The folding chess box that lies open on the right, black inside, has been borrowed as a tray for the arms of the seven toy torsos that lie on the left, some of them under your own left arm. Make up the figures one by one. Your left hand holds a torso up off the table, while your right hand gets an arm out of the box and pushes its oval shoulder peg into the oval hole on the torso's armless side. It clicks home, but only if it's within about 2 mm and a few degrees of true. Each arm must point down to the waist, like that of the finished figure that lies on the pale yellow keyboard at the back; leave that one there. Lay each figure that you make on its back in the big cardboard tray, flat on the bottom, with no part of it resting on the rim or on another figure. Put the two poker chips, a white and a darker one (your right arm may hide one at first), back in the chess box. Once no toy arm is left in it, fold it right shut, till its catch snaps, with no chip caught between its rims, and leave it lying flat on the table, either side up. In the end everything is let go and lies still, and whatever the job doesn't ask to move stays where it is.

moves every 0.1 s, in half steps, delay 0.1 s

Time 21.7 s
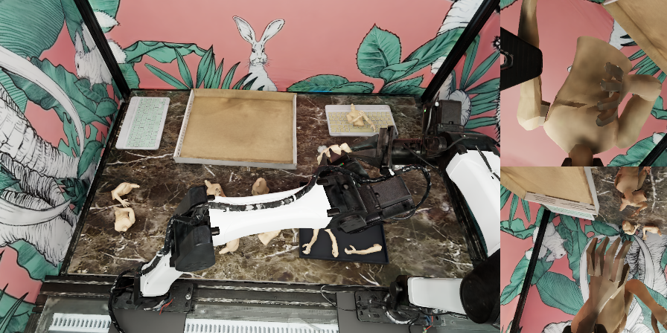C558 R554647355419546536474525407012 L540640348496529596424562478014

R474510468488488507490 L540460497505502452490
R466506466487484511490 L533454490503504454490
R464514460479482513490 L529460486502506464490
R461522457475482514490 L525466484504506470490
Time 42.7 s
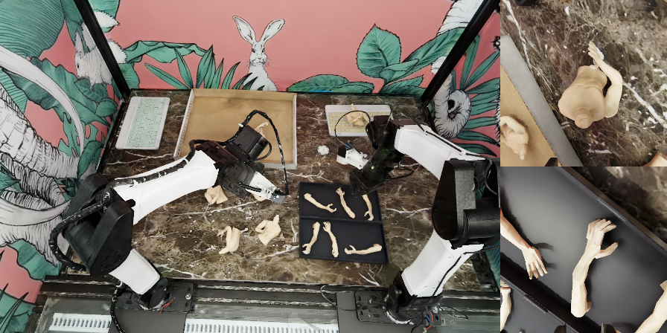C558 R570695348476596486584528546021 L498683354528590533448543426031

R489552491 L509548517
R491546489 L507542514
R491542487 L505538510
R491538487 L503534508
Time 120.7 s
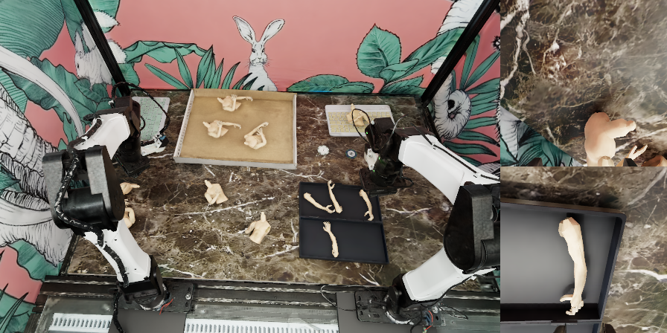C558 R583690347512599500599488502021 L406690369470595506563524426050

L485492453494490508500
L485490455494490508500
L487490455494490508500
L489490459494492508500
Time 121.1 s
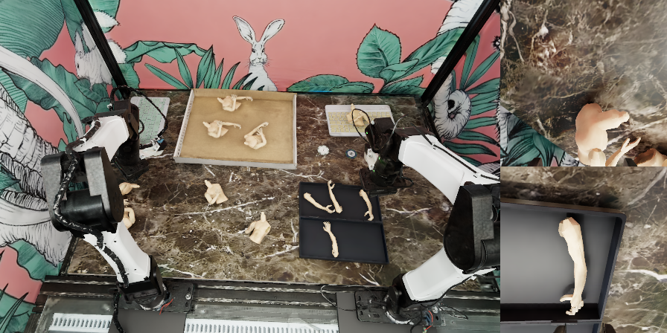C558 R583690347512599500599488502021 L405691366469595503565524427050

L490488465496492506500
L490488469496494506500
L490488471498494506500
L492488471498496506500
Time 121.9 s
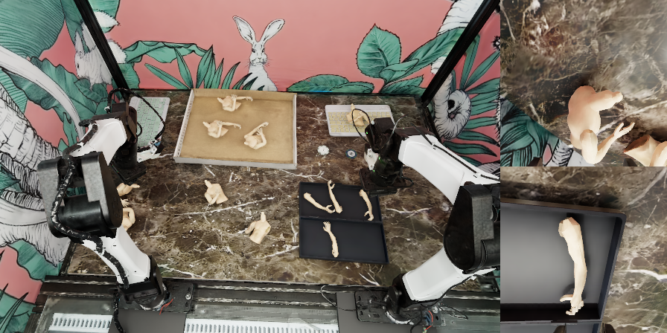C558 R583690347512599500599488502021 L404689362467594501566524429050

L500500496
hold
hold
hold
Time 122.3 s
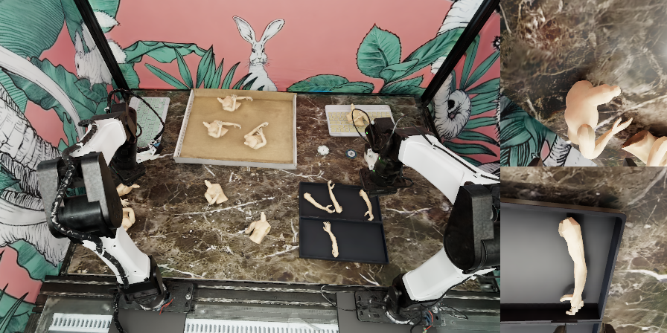C558 R583690347512599500599488502021 L404689362467594500567524429050

hold
R500522500 L492524501
R502544502 L484546501
R504560502 L478562503
R506558506 L477564511
R505546512 L481560519
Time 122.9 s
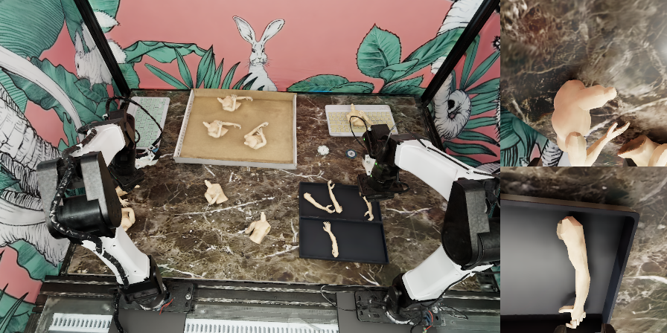C558 R583697345513599498599487502021 L402694359467594498568523431050

R505536514508500499500 L485556519
R505530514506498498500 L487548519502506500500
R505524512 L489542515
R505520510 L491538513
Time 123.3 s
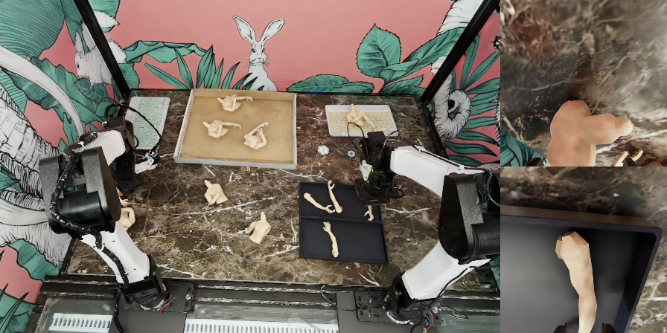C558 R583703346513599499599487502021 L399701359466594499568523431050

R506518506 L491534511
R506516504 L493532510
R508516504 L495526510
R508518504 L499522508
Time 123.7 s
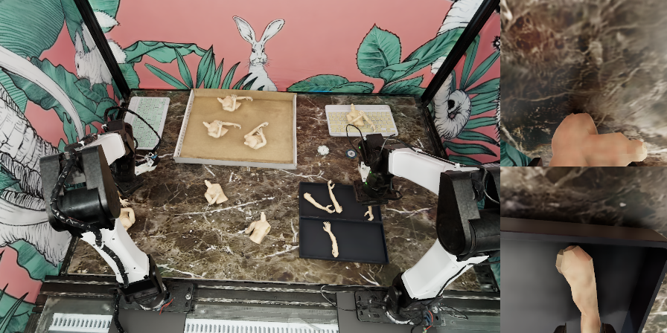C558 R583706347513599500599487502021 L398703360466594500568524431050

R508514504 L500520506
R508510502 L500520506
R508504502 L500520506
R508502502 L500516504
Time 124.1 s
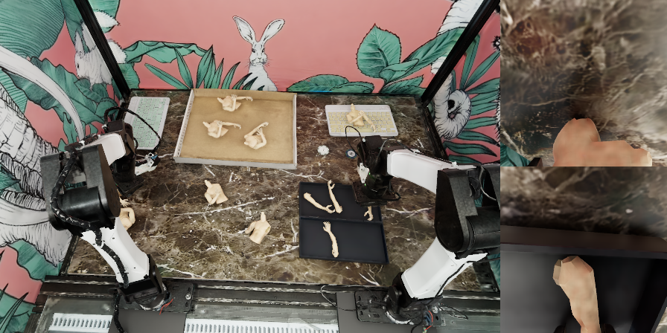C558 R583708347513599500599487502021 L398704361466594500567524430050

R508502501 L500508502
R508502501 L502502502
R506502500
R504502500
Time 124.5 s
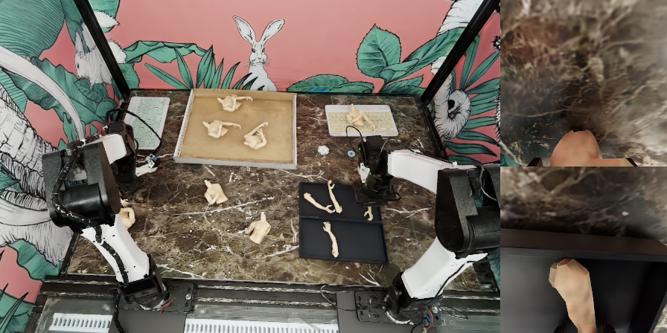C558 R583708347513599500599487502021 L398706361466594500567524429050

hold
hold
hold
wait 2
R504500500500500500480 L500500500500500500460
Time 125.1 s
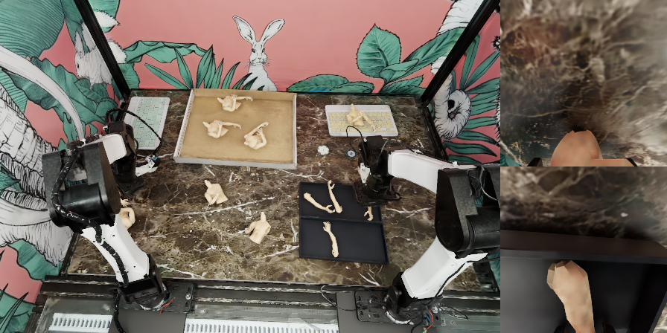C558 R584708347513599500599487503021 L398706361466594500567524429050

R506502498500500500480 L500500500500500500460
R504502498500500500491 L500500498500500500469
R502502500500500500491 L500500498498500500471
R502502500500500500491 L500500500500500500471
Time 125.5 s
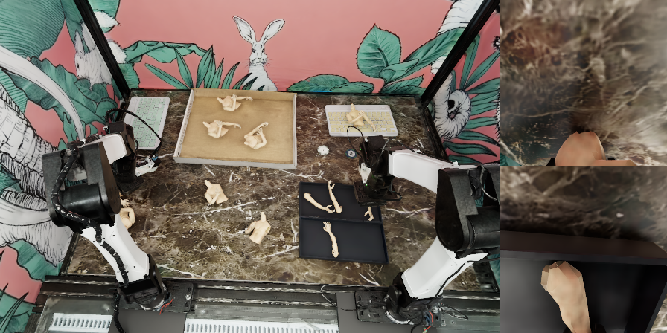C558 R584708347513599500599487503011 L398706361466594500567524429030

L500500500500500500471
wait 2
R500486500 L500476502
R500470502 L500452504
R490444495500496504491 L520414505506496494490
R480418493498490506491 L542380509517490489490
R469414490499484510491 L564384500525484484490
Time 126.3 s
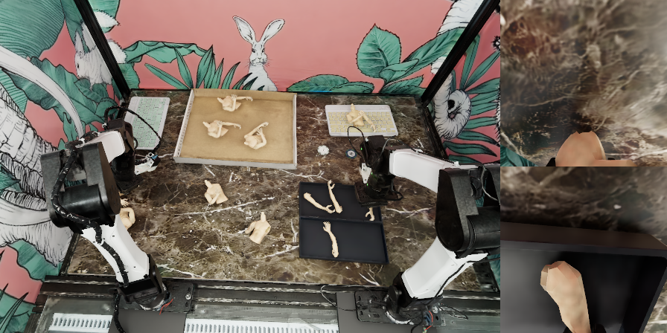C558 R584706346513599498599487504011 L399701361468595498567522429030

R461422486499478514491 L585406491527478478490
R457442475497478516491 L583442483522478475490
R454452471495476518491 L586466475518474469490
R451452475497476520491 L588478469518474467490
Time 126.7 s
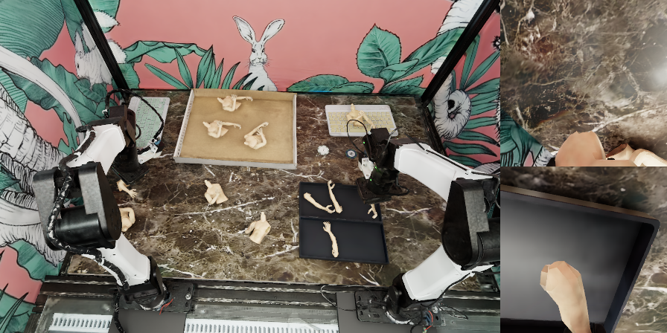C558 R582698344510599498599490511011 L410689360476597508574523437030

R453454481499476520491 L580480473518474469490
R451454481499476520491 L584480475518474467490
R449456481499476520491 L586482477518472465490
R453458481501478520491 L579486479516476467490
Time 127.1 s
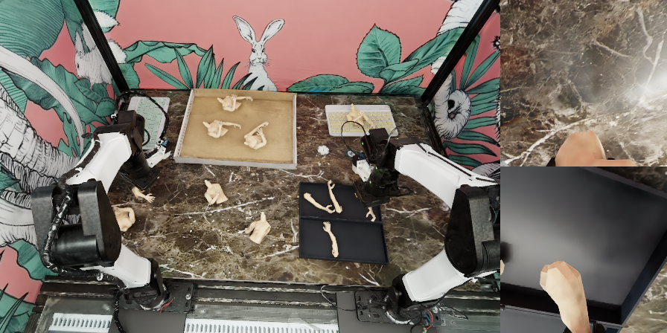C558 R578695341505600495598497522011 L422688355489599511583515446030

R451456481501476522491 L582486475516474465490
R451456479501476522491 L584486475514472463490
R453460479499478520491 L575488479514476465490
R451458479499478522491 L579486481512474463490
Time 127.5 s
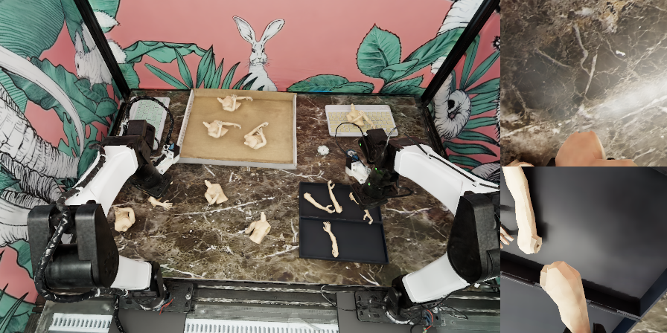C558 R573693338499600494595503531011 L433688349502599514589504455030

R449456479498476526491 L583488481513472459490
R453456483498480524491 L575488487512476465490
R449454483498478526491 L579486487511476459490
R445454483496478530491 L585484491509474454490
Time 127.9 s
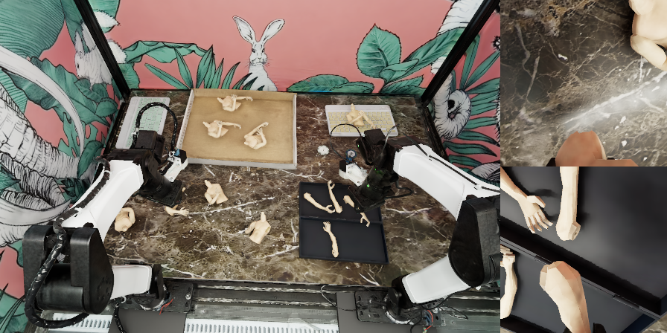C558 R569691335492599490591511540011 L444689344516597516593491464030

R451458483496482526491 L570484496508478462490
R449456485494484530491 L576480497507478458490
R447456487492484532491 L584478499505476454490
R440452492490484537491 L598476500501474446490
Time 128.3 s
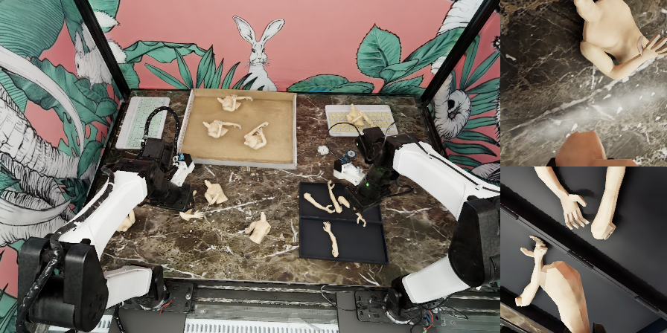C558 R564688334484598487587520546010 L454689340530594518593475473030

R440456496486486539491 L606472503500474442490
R442460500481490541491 L607464515500474440490
R444460504481492541491 L611456521500476438490
R456462501486496533491 L583456525503482452490
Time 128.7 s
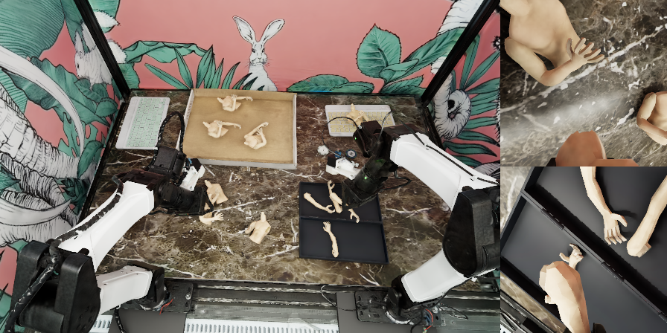C558 R558685335472594480580534550010 L468690337548586517588454485030

R459462507486500533491 L582450533503484452490
R461462510486502533491 L588446538501486452490
R465464514486502531491 L582452533501490456490
R465466514486504531491 L586450533499492454490
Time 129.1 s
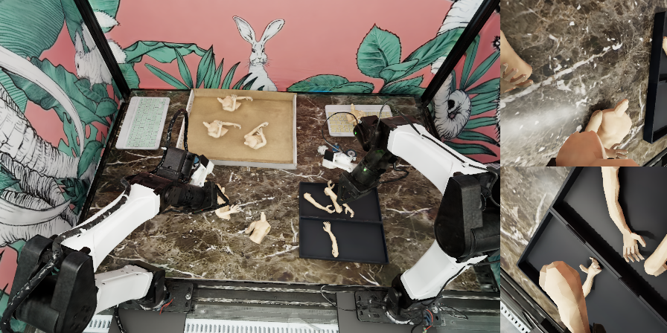C558 R555683339462589475575546547010 L479686340562576519578438494030

R465464516486504531491 L590444538499492454490
R465464516486506531491 L590444538499496454490
R467466520486506533491 L596438538499498452490
R467468520486508533491 L600428542501498450490
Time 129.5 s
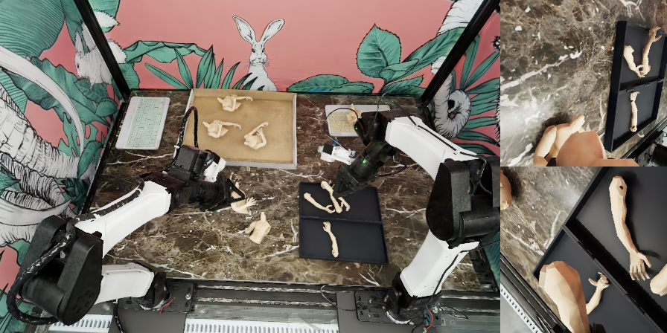C558 R553683343453583472571555543010 L490684342573567517568426501030

R467468520488508533491 L598420540503500450490
R465470522488510533491 L602414536501502448490
R462474526488510535491 L606406535501504446490
R464474524490510533491 L598408528503506448490
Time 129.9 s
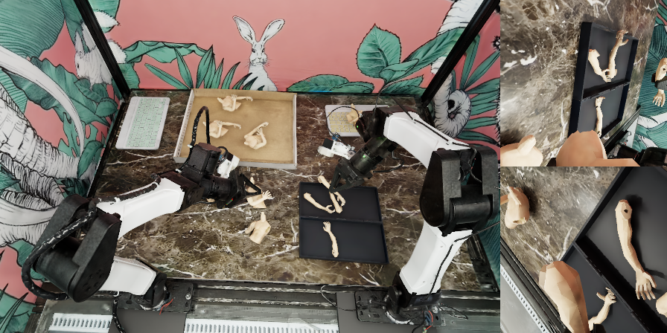C558 R551683347443576470567564537010 L502682345582555514555417508030

R459490513490508529491 L595428526503508452490
R456498503492506526491 L587446523505508458490
R454504501497506522491 L581458523506508462490
R460506499497506518491 L567452520508506466490
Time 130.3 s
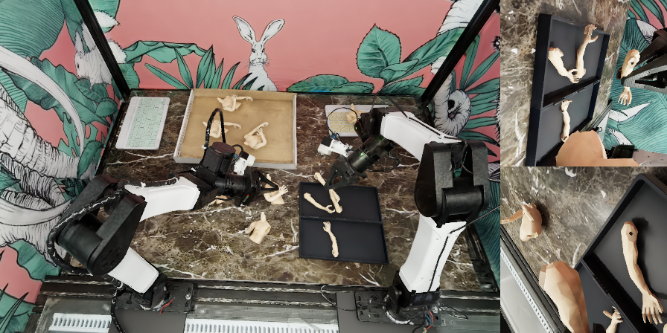C558 R548685349436570469562571533010 L513682346589544508543411514030

R454492495495504516491 L553442523514504471490
R452480493497504514491 L543436525518504475490
R453472489495504512491 L537440524517504479490
R457470487495504512491 L533448520515504481490
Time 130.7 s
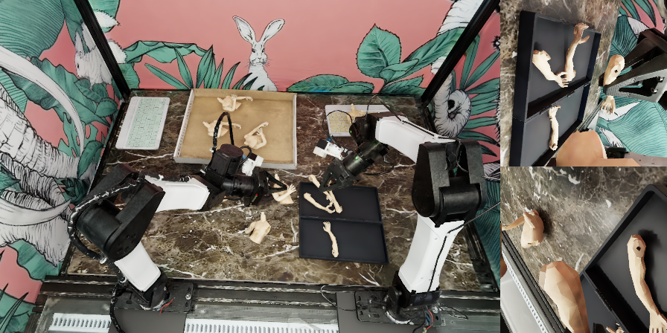C558 R544688349434569469561573532010 L519682347592539508537408515030

R461464490497504512491 L529454516513504483490
R468464492499504512491 L525456514513504485490
R469460490499504512491 L525454514515504485490
R467456490499504512491 L527452516515504485490
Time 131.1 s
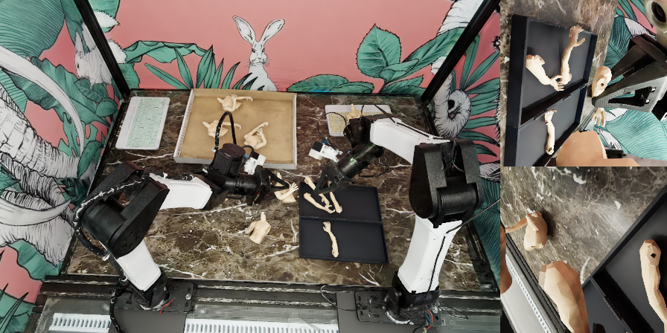C558 R542688348434568468561573531010 L520683348592537507536408515030

R463454490501504512491 L529454516515504485490
R467454490501502512491 L525456516515504487490
R472458492501502512491 L521456515515502487490
R476460495501504512491 L519456513515502487490
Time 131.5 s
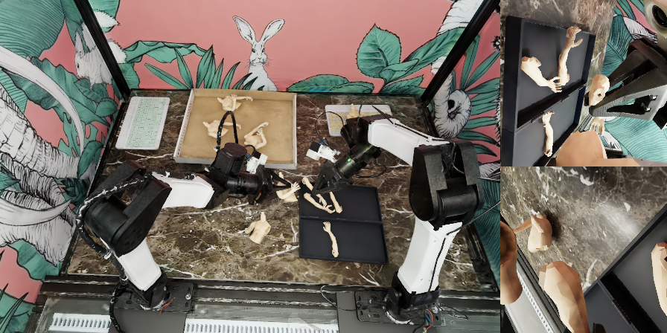C558 R540688347434568468561573531010 L521682348593537507536408514030

R478462495501504512491 L519456513513502487490
R478460495501502512491 L519456513513502487490
R478460495501502512491 L517460513513502487490
R480464495501502510491 L511472509509502491490
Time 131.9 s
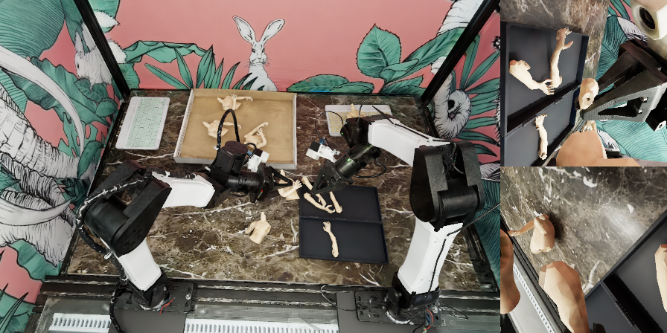C558 R539686347433567469560574530010 L523680349594534508533406511030

R486474495500502506491 L506484502504502494490
R494486496 L502494498
R498496498
hold
